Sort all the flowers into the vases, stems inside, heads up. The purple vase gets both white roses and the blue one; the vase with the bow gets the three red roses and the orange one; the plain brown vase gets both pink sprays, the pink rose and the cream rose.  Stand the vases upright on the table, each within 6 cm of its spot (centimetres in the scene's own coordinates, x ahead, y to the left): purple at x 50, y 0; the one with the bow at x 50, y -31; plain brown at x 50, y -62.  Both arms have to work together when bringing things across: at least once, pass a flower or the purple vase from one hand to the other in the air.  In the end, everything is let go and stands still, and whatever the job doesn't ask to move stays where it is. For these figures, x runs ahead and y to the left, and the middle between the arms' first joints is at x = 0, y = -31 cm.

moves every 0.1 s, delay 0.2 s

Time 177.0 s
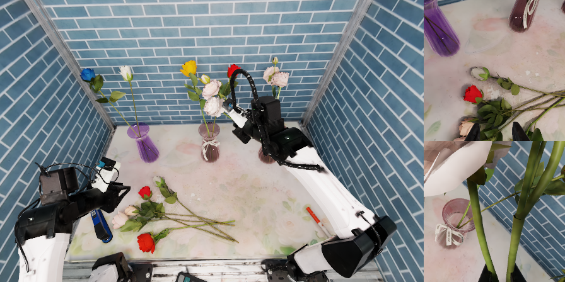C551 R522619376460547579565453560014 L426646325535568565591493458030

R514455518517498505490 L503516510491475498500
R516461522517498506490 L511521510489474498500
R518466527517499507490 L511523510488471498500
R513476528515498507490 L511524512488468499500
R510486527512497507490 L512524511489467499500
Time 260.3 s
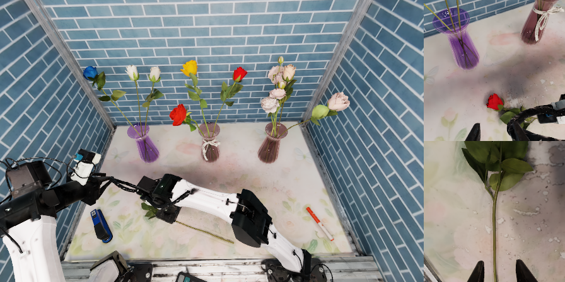C551 R460690316486599503533502594028 L414637329533561572591500458029

R512510490497500492500
R512510490497500492500
R511510492497500493500
R508507495498501495500
R505503498499501497500
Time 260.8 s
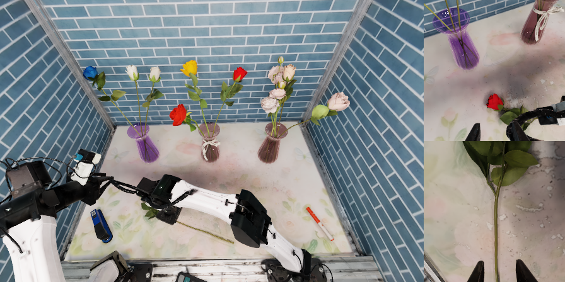C551 R462691315489599502533502594028 L414637329533561572591500458029

R503500499
R501500500
hold
hold
R499508501
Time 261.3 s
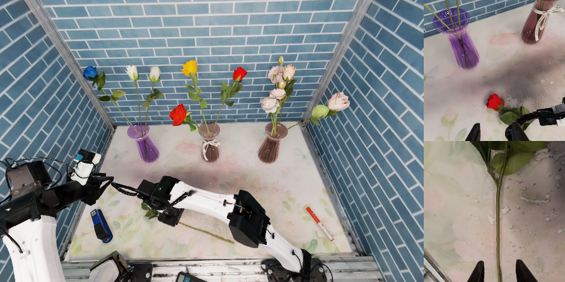C551 R463693313493600500534502594028 L414637329533561572591500458029

R498516501
R497530502
R496541502
R496534502
R495532503
R494528503
R494524503501500503500
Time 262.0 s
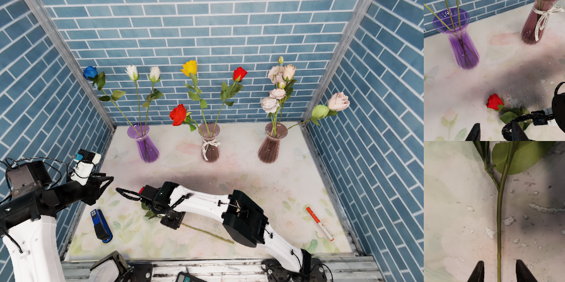C551 R464702313495600499534502594028 L414637329533561572591500458029

R496522503
R497516502
R497510502
R499507501
R500506501
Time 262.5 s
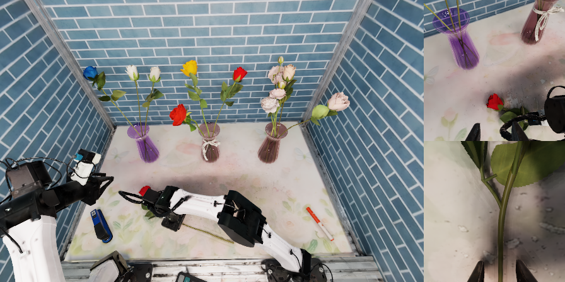C551 R463709314493600500534502594028 L414637329533561572591500458029

R501506500
R501506500
R502506500
R502505500
R502505500500500499472
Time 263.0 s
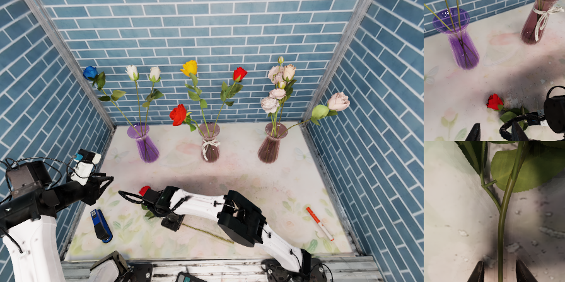C551 R462710314492600501534502594028 L414637329533561572591500458029

R502505500499500499472
R503504501500500499490
R503504501
R503504500
R503504500
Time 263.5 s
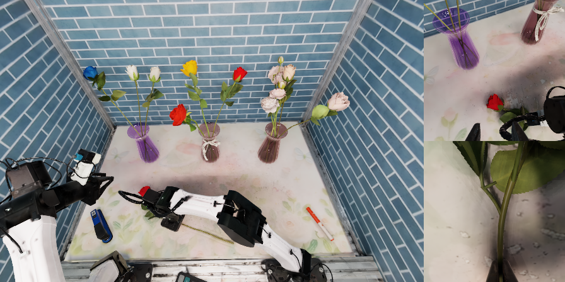C551 R462710314491600500534503594004 L414637329533561572591500458029

R504499500
R504493500
R505477499501500502498
R505461499503500506498
R507443498505500512498
R505425499508500519498
R497421502509500523497
R491427504509500523497
R487449505507500518497
R490469504504499511497
